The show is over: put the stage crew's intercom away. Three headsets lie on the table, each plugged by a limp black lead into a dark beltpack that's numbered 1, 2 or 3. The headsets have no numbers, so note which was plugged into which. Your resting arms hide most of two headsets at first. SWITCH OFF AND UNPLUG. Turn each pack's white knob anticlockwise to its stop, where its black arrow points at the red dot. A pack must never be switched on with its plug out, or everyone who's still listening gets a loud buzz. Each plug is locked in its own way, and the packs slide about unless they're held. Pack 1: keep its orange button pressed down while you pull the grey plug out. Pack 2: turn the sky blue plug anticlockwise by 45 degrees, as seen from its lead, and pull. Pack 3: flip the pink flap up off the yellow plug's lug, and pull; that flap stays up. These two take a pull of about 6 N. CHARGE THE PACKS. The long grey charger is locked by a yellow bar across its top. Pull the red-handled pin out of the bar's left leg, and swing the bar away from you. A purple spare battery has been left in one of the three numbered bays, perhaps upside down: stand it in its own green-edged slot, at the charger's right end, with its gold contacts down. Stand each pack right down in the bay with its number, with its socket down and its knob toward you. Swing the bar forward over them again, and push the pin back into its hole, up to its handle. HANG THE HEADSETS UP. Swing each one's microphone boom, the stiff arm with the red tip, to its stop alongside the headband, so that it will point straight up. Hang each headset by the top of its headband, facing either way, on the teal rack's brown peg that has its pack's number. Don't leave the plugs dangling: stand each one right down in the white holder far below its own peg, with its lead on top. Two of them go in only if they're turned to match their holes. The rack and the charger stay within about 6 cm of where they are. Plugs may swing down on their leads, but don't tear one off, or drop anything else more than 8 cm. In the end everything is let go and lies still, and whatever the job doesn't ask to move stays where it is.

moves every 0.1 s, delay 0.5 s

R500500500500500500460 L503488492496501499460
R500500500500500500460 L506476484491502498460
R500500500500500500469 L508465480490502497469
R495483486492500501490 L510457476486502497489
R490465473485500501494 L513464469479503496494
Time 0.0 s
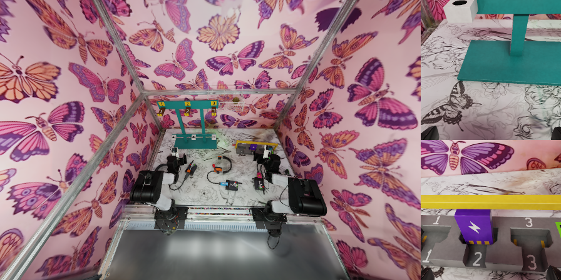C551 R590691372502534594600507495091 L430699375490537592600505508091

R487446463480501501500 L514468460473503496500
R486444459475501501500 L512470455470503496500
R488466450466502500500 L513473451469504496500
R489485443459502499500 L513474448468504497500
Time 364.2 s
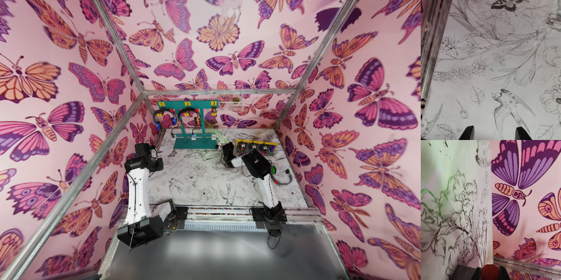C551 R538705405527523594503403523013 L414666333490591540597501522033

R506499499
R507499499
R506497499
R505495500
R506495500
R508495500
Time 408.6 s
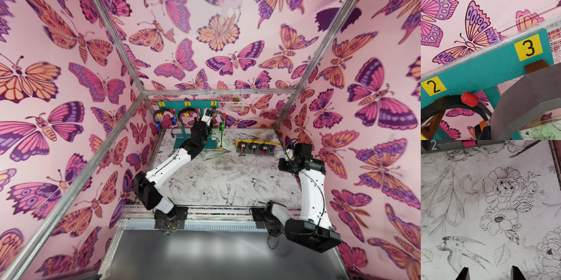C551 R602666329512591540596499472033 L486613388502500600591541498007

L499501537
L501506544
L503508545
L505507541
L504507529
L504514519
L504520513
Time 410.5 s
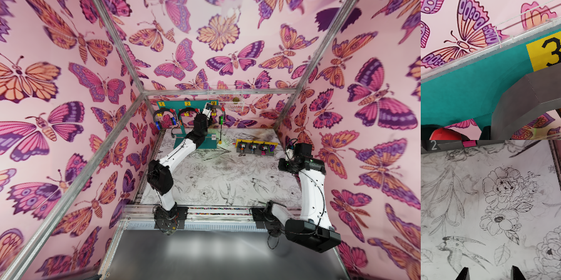C551 R602666329512591540596499472033 L485620408501499600592540499007

L501514505
L501515505
L501514505
L501510504
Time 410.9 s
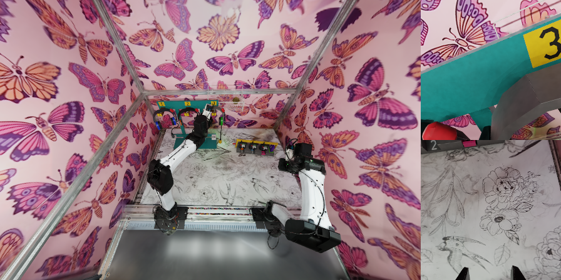C551 R602666329512591540596499472033 L485620408501499600592539499007

L501504502
hold
hold
hold
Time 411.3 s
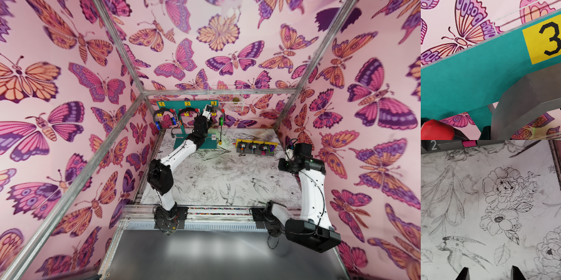C551 R602666329512591540596499472033 L485623409501499600592540499007

hold
hold
hold
hold
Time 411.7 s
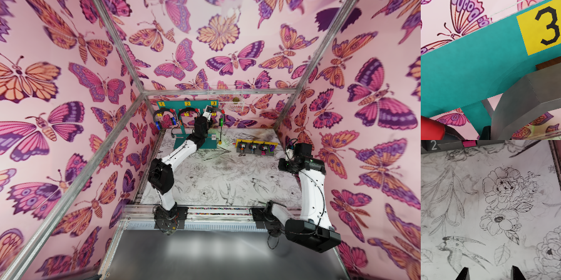C551 R602666329512591540596499472033 L486624409502500600592540498007

hold
L500500500500499500519
L500500500500499500519
L500500500500499500515
L500505500
L500507500497500503500
L500507500497500503500
L502508485497500503500
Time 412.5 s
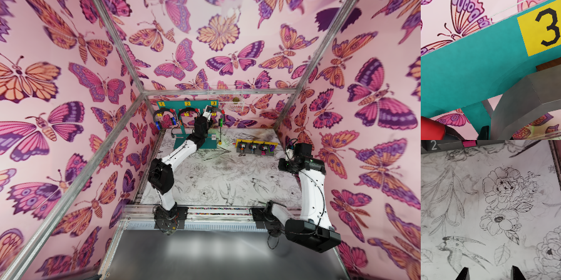C551 R602666329512591540596499472033 L486623409502498600593538499024

L502508470497500502500
L501507457497500502500
L501496462
L498497464501500498500
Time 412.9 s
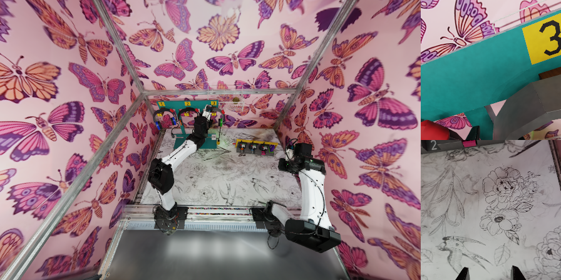C551 R602666329512591540596499472033 L486622409502497600593537499024

L496510466499500497500
L496524462497500496500
L502529468497501494500
L505529475498500491500
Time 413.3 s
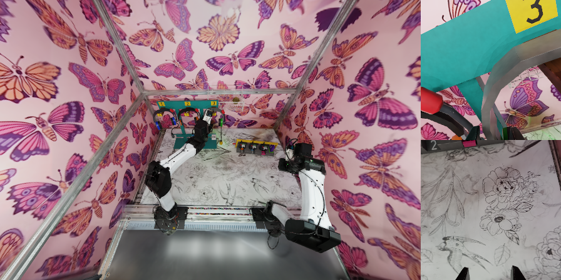C551 R602666329512591540596499472033 L487626400503501600592540497024

L507531481498500490500
L504521487499499491500
L506522490500499491500
L508524493500499490500
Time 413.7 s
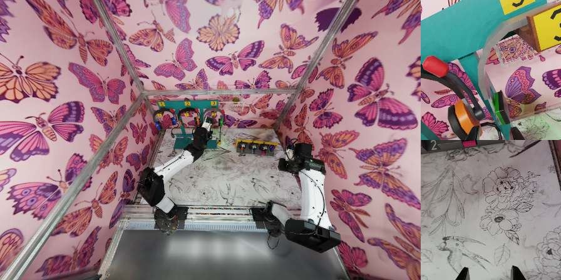C551 R602666329512591540596499472033 L486634390504505600592539494024

L512536493498499490500
L510531496497499493500
L511535497497499494500
L511535497497499493500
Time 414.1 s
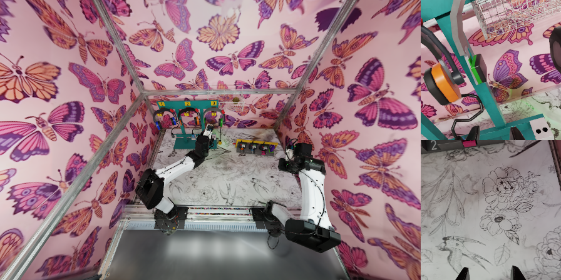C551 R602666329512591540596499472033 L488643386505509599594533492024

L515543497496499492500
L511535497497499494500
L511535498497498494500
L511534498498498492500
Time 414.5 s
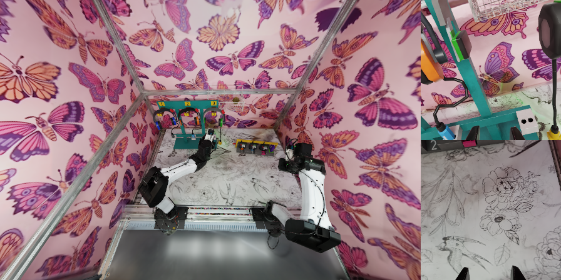C551 R602666329512591540596499472033 L491652385506511599596526492024

L515541499497498492500
L511534498497498494500
L511534499497497494500
L512534500498497493500
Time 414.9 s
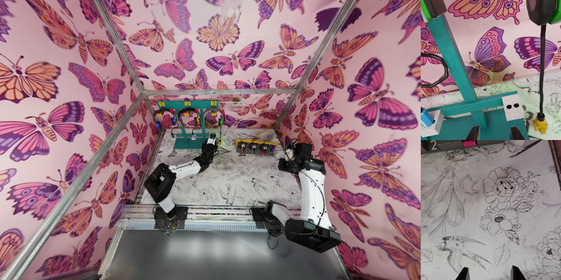C551 R602666329512591540596499472033 L495663384506515599597520491024

L516541501497497493500
L513531501498498495500
L515524505499497494500
L518519509500496492500
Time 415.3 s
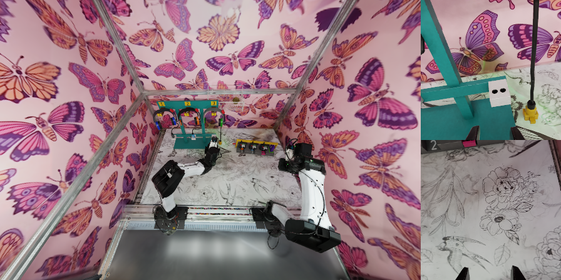C551 R602666329512591540596499472033 L499674385506518598599514491024

L522524511500496492500
L516524506499497494500
L513520506499497496500
L512513509500497496500
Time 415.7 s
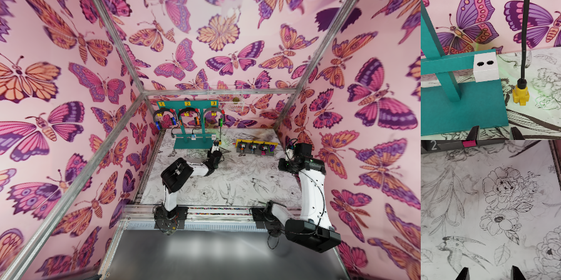C551 R602666329512591540596499472033 L503687385505523597599511492024

L514510511500497497500
L512512508500497498500
L509514505
L507514502
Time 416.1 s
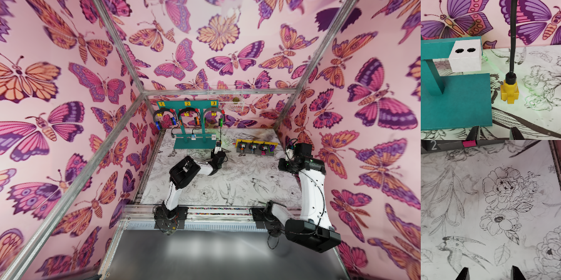C551 R602666329512591540596499472033 L508695388504525597600505494024

L506513502498498501500
L506512502
L506512502
L506514502497499501500
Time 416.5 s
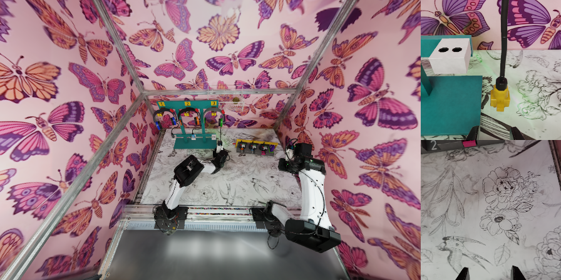C551 R602666329512591540596499472033 L513696392503523597600500496024

L504514500497499502500
L502512498497499502500
L501510497498499503500
L501510497498499503500
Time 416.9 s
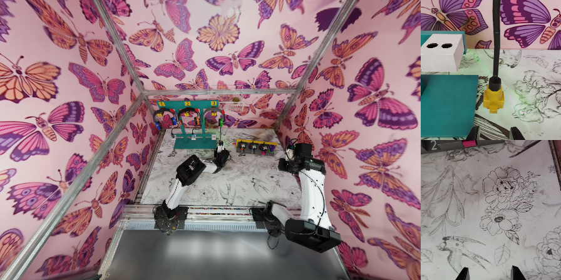C551 R602666329512591540596499472033 L515697393503523597600499497024

L501509497498499503500
L501509497498499503500
L501508497
L500505498
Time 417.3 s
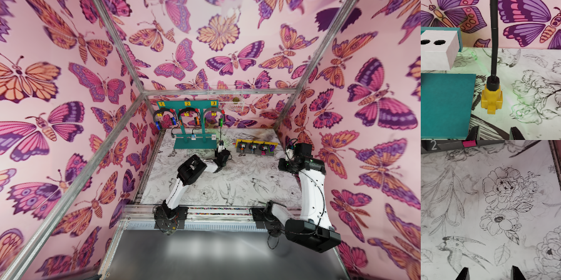C551 R602666329512591540596499472033 L515698394503524597600498498024

L499502500
hold
hold
hold
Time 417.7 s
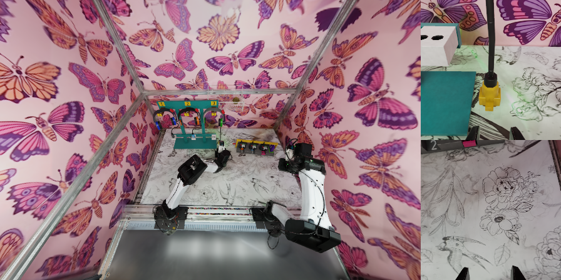C551 R602666329512591540596499472033 L516701393502525597600501498024

hold
hold
L498505515500502500531
L497509526500503500531
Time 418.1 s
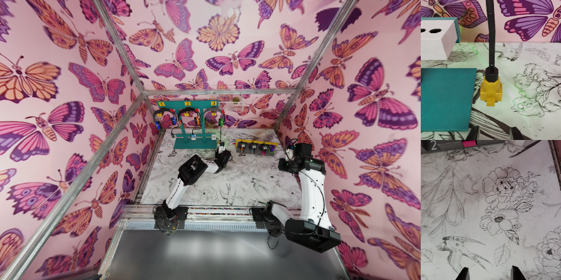C551 R602666329512591540596499472033 L516701393501525597600501499024

L499511530500504501516
L497509530500504501500
L500504525500505501500
L504501521501506500500
L504501517500505500500
L503503514500504501500
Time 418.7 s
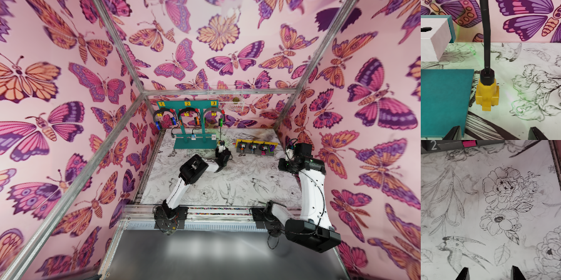C551 R602666329512591540596499472033 L516704398501526597600501498054

L503503512500504501500
L502504511500504501500
L501504511499503501500
L500503511
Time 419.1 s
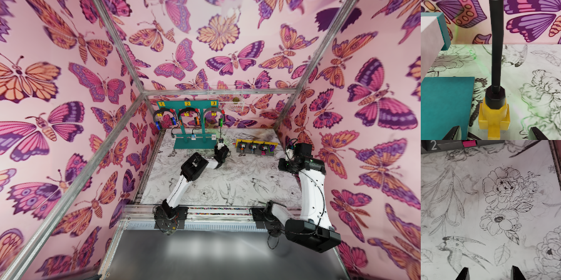C551 R602666329512591540596499472033 L515705405503526597600501497054

L500502511
L500502507
L500503505499503501500
L500504503499503502500
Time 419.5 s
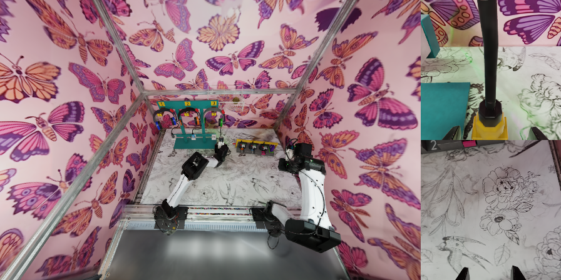C551 R602666329512591540596499472033 L516706408504525597600501496054

L500503502
L500503502
L499503502
L499502502
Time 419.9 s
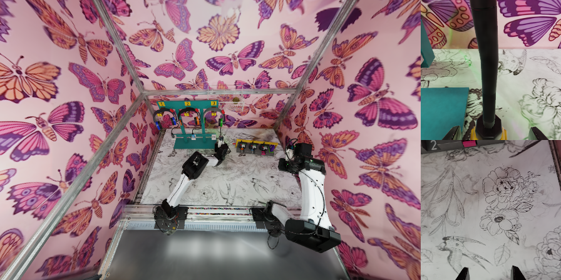C551 R602666329512591540596499472033 L516706410504525597600500495054

L499502501
hold
hold
hold
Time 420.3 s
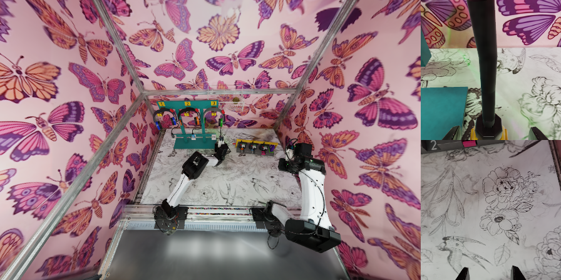C551 R602666329512591540596499472033 L516706410505526596600501494054

hold
hold
L500501500500499499460
L500501500500499499460
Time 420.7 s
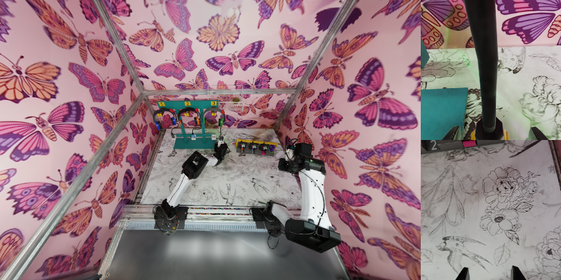C551 R602666329512591540596499472033 L516707411506526596600502493054

L500500500500499499477
L500499500501499500487
L500499500501500500487
L500499500501500500487
L501486480500499499490
